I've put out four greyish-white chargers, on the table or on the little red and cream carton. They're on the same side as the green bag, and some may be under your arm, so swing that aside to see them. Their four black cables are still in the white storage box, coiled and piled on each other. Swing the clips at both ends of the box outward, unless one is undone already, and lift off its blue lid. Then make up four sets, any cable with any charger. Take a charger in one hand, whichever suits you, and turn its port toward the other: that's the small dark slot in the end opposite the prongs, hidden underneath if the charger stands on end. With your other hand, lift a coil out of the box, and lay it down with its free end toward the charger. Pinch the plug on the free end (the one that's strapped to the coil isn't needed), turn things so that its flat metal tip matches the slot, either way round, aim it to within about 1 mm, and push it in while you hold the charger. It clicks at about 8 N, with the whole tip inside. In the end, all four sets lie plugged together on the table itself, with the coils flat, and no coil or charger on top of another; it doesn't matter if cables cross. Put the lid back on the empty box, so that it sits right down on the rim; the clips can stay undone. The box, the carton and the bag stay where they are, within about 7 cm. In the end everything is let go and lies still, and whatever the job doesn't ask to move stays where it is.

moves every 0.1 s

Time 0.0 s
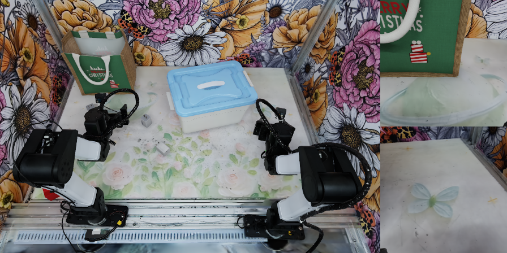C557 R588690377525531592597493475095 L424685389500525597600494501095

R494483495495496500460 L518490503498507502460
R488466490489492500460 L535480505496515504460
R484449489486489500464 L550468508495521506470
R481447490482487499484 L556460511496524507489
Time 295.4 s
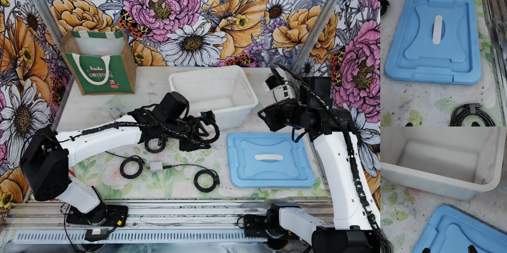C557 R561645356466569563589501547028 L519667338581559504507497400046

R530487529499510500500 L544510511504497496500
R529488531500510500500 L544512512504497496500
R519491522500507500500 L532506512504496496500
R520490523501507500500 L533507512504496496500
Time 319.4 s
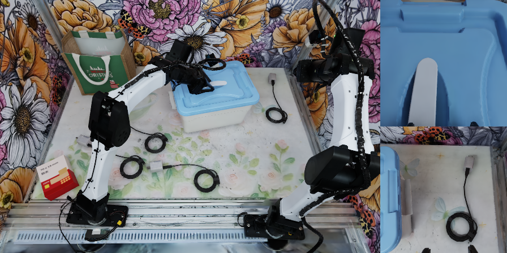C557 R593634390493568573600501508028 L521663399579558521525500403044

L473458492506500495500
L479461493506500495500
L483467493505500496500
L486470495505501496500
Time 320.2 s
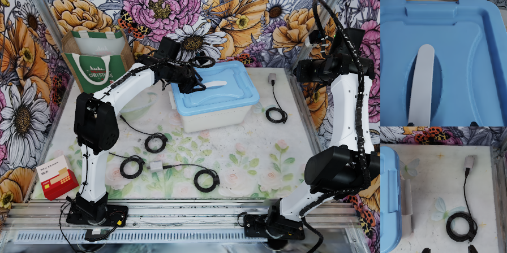C557 R593634390493568573600501508028 L513658396579557521525501403044

L489470497505500496500
L491471499505500496500
L493474499505500496500
L493475500505500496500
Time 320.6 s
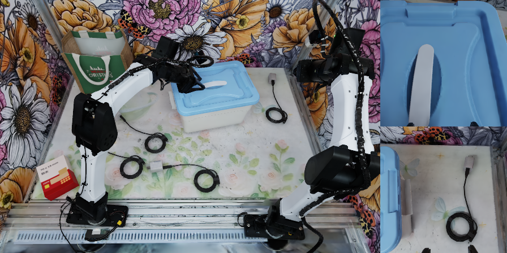C557 R593634390493568573600501508028 L512658395580557521525501403044

L493475500505500496500
L493473500505500496500
L494475500505500497500
L497482500504500498500
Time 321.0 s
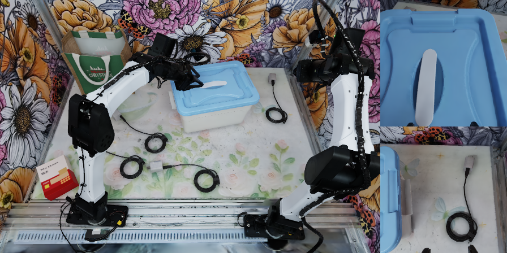C557 R593634390493568573600501508028 L510652395581554523526503403044

L500491500
L501498501
L501499502
L501499502
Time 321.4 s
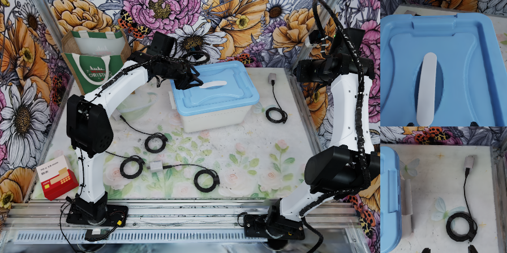C557 R593634390493568573600501508028 L510651395581553524525505403044

L501499502
L501502501
L501504501
L501505500
L501505500
L500505501
L500505501
L500504501
L501504501
L500504501
L500504501
L500504501
L500504501
L500503501
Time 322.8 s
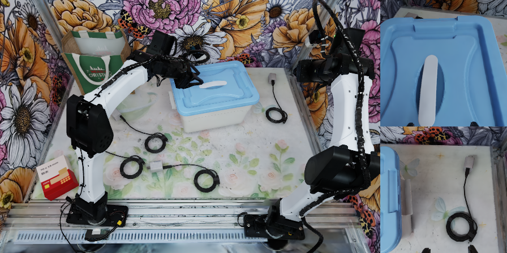C557 R593634390493568573600501508028 L510650395581553524525505403044

L500503501
L500503501
hold
hold
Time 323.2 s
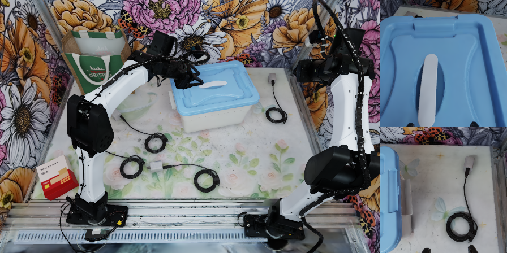C557 R593634390493568573600501508028 L511651395581553524525505403044

hold
hold
hold
hold
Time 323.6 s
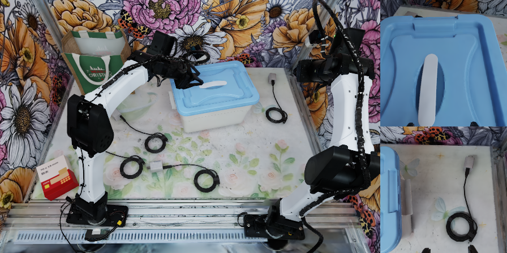C557 R593634390493568573600501508028 L511651395581553524525505403044

hold
hold
hold
hold
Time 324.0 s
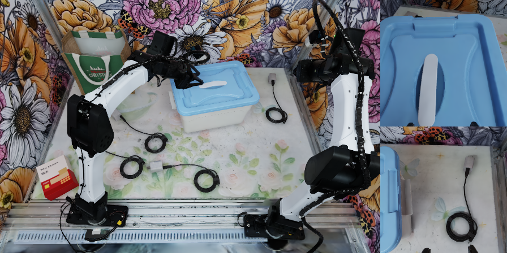C557 R593634390493568573600501508028 L511651395581553524525505403044

done
